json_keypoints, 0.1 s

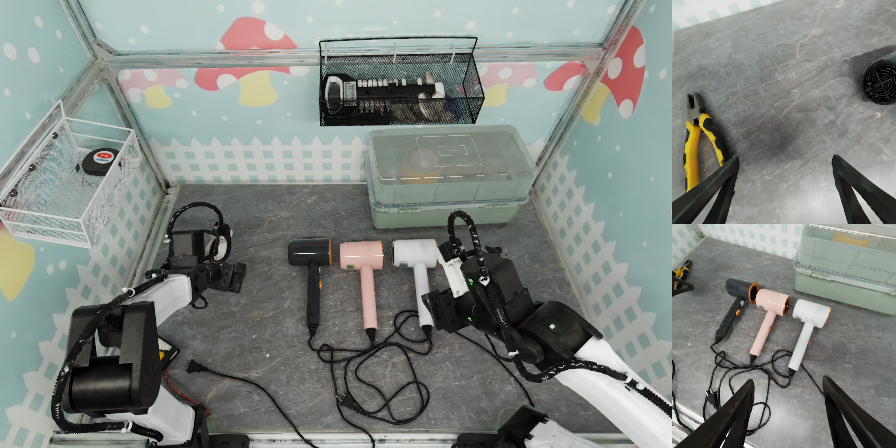R 237 -167 231, 65 27 -71, 39 -92 0, 64. L 392 310 73, 63 -9 -77, -25 -96 -9, 93. Camera -121 32 893, 62 0 -78, 0 -100 0
{"right": {"points": [158.6, -199.8, 316.0, 220.7, -128.1, 231.3, 253.2, -205.6, 231.3]}, "left": {"points": [316.8, 320.4, 165.8, 377.8, 255.1, 67.9, 405.9, 364.0, 77.8]}}

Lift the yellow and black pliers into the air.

{"right": {"points": [158.7, -199.9, 316.0, 220.5, -127.6, 231.4, 253.5, -206.0, 231.3]}, "left": {"points": [307.4, 348.5, 171.8, 392.1, 292.1, 86.8, 400.0, 404.5, 95.1]}}
